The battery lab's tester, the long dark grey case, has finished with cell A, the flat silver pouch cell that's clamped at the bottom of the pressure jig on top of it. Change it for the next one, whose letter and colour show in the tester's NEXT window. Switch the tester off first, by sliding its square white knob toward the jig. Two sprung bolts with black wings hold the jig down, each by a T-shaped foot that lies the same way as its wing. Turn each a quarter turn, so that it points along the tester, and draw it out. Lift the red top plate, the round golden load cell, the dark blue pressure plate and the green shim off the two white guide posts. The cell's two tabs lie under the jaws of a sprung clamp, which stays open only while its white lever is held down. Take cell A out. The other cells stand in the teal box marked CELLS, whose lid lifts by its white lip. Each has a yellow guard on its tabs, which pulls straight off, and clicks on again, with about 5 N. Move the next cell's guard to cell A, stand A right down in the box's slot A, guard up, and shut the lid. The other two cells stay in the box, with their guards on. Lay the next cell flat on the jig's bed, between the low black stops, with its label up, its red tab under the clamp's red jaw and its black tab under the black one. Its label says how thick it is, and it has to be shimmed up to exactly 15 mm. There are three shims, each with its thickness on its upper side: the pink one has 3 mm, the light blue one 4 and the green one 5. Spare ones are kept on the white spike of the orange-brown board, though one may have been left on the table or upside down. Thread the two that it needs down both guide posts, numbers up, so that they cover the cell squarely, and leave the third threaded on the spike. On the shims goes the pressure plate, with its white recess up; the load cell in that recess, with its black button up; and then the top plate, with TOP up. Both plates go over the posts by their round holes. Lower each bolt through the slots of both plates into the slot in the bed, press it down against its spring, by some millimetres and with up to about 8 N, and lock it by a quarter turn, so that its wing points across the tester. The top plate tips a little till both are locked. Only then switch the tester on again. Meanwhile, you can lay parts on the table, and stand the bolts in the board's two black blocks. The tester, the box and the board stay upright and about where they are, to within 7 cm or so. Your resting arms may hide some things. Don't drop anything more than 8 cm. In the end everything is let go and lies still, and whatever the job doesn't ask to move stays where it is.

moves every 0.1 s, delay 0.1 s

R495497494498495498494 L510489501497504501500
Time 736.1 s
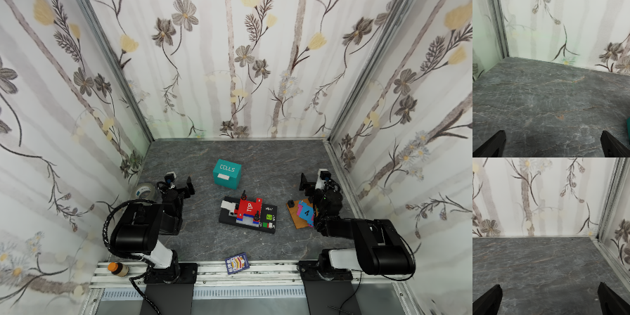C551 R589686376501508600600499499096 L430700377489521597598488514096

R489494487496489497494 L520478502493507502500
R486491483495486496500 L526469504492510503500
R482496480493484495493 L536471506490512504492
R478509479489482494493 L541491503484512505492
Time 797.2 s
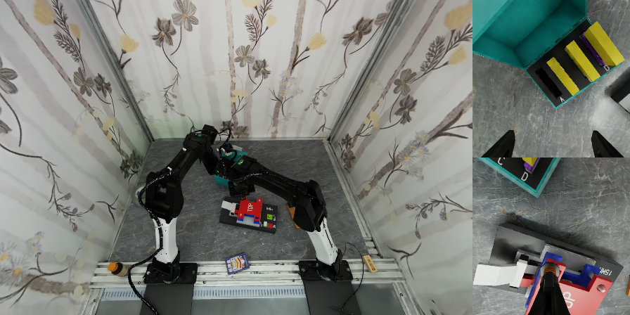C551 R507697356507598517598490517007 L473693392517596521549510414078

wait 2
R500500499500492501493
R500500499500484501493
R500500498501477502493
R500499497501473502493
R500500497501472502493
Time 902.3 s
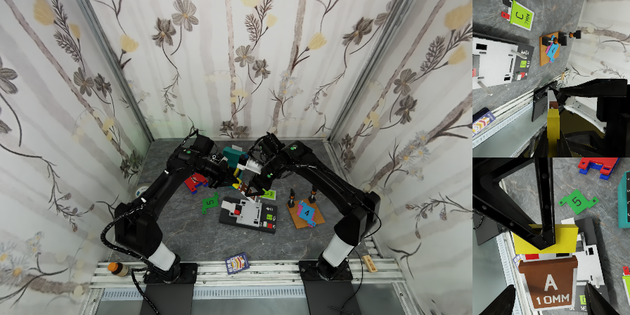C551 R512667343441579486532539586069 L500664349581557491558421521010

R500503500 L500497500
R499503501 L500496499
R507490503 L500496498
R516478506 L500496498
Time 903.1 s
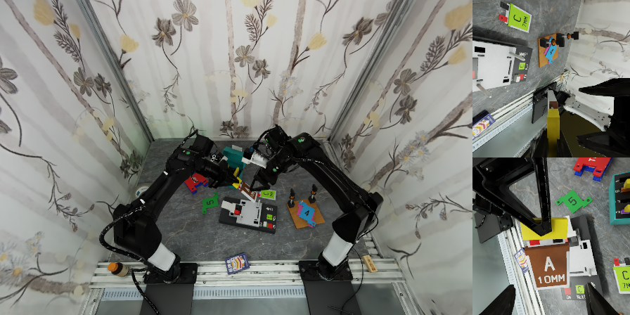C551 R518660347442581487533537587069 L500664350582557492557420519010

R527519522504494490500
R526527520505493488500
R526533521505493486500
R525537522505493485500 L492488501502501503500
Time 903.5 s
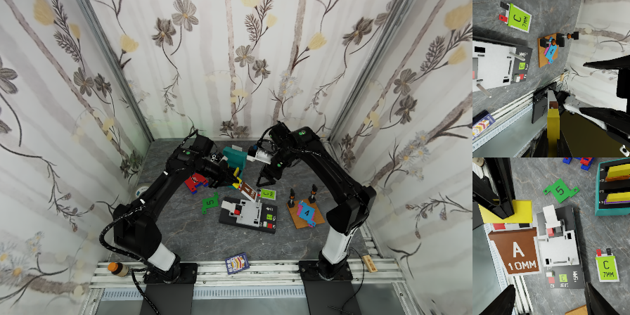C551 R525666354451586488532531589069 L500664350582557492557420520010

R524538522504493484500 L484475503505502507500
R524539521503493484500 L477464506508503510500
R519529515502495488500 L480477507507502510500
R519530515503495488500 L477492507506502511500
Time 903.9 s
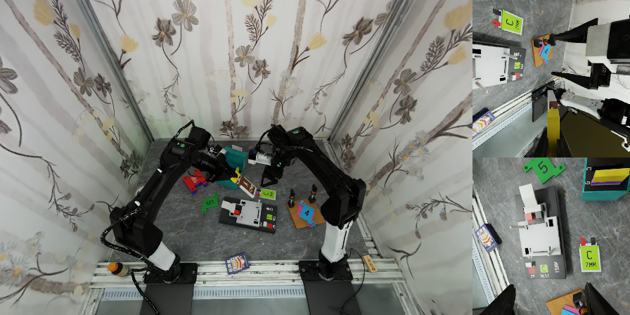C551 R530677361463592487531525592069 L497649351581558496558419510010

R519533515504494488500 L475499507505502512500
R521542518505494487500 L472492512509502511500
R521551518504494485500 L471487515514501510500
R520554518504494485500 L472489513515501509500
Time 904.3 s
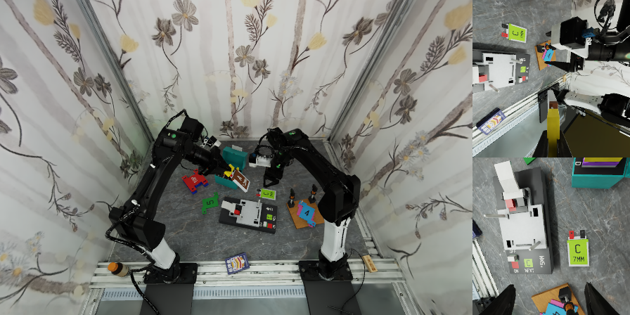C551 R534684364472595489529519594069 L492645353578562499562422504010

R519552518506494485500 L475492513515501508500
R517552515506494485500 L476494517515501508500
R516552513506493485500 L476493520516500508500
R514552513506493486500 L476493522517500508500
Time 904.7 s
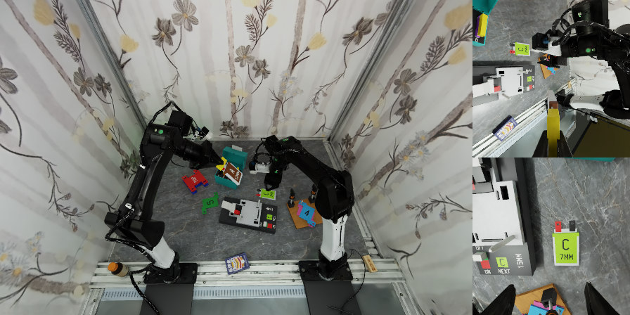C551 R539700369486599492526511596069 L485638356577563510564424490010

R511553510506494486500 L476495527518500509500
R508553506506494487500 L475496531519499510500
R507546504505495489500 L478498530517499510500
R506531503504496492500 L477500537518498512500
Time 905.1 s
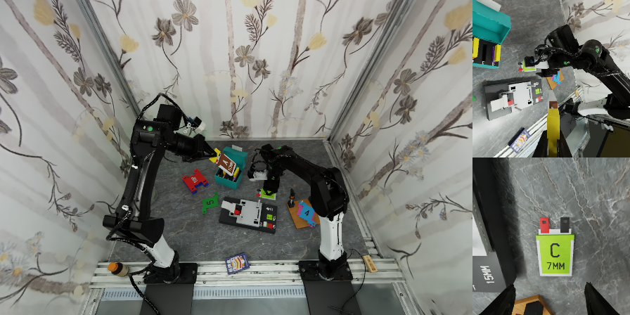C551 R541713370496600495522506597069 L480633361575563520566428479010

R506518504503498495500 L476500546520497514500
R506509501502498496500 L480503542517497513500
R506508498500498496500 L483511547515497515500
R507508495498498496500 L487517550514497517500
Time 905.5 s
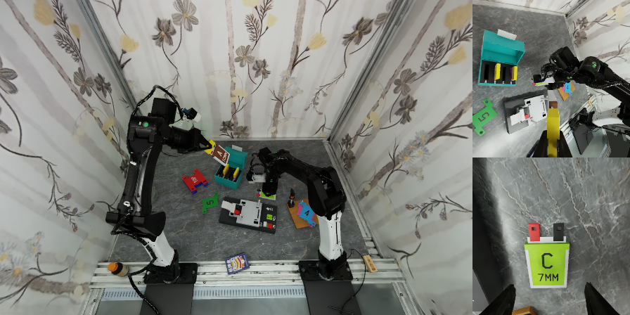C551 R540717373499600500521501598069 L475632370569565530572438469010

R507508494498499496500 L488517553514496518500
R506508494498499497500 L492526553510496519500
R505507495498499498500 L497531549508497520500
R502503497 L502535546506497521500
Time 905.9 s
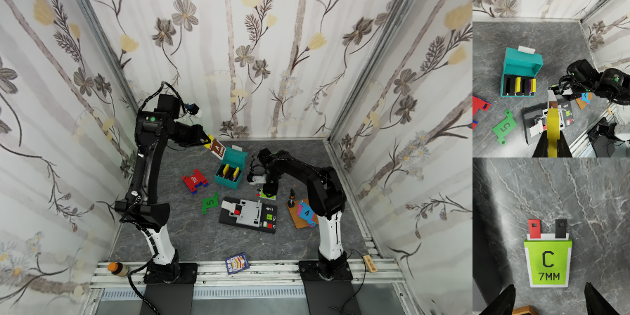C551 R542719372502600498520501598069 L473637381561571536579448467010

L499527536505497517500
L498528533505497518500
L498531531505498519500
L502538532505498521500
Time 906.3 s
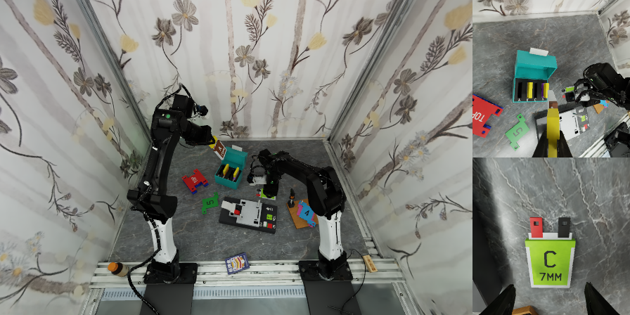C551 R542719371502600498519502598069 L476647388550579535586460468010

L501532528505499517500
L499536527503499518500
L497541526501499520500
L498545526500499521500
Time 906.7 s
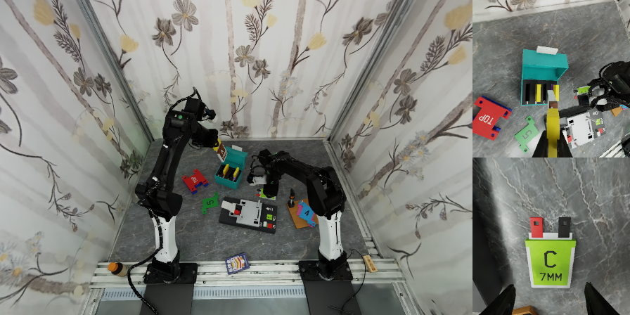C551 R542719371502600498519502598069 L478656392540585533590470467010

L499549523501500521500
L496545519504500520500
L493539517506500519500
L492528517509500517500
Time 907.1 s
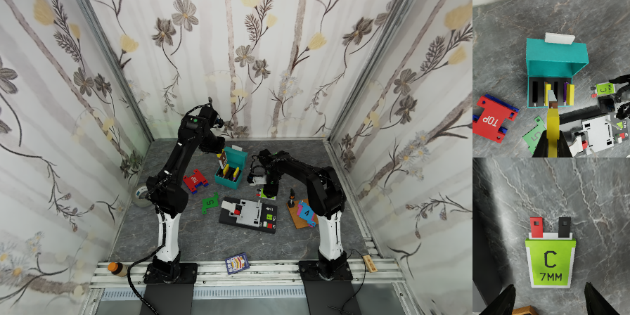C551 R542719371502600498519502598069 L481671394529592526592480466010

L492508518512500513500
L492502516512500510500
L491505512510500509500
L491508510509500509500
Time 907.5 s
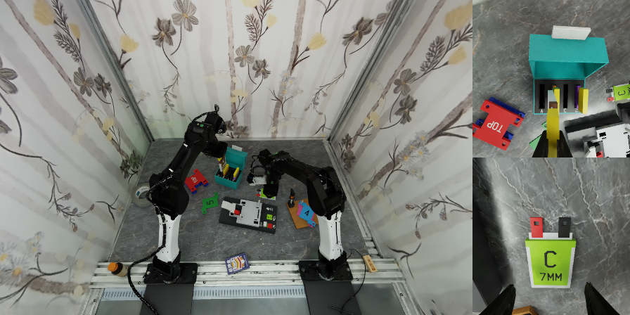C551 R542719371502600498519502598069 L481679396522593529593489464010

L492504510509500508500
L494497511510500507500
L494495511510500506500
L493496510510499506500
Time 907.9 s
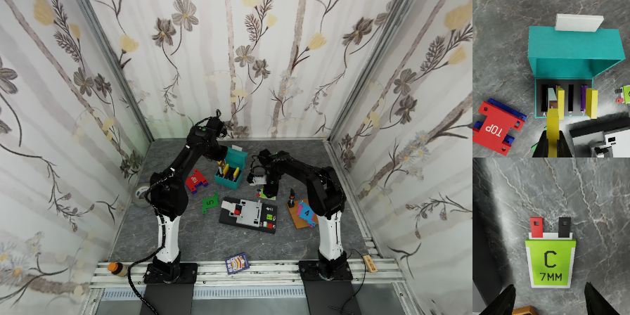C551 R542719371502600498519502598069 L480683396521594529593491464010

L493497509509499507500
L493495509509499507500
L494492509509499506500
L493490508508499506500
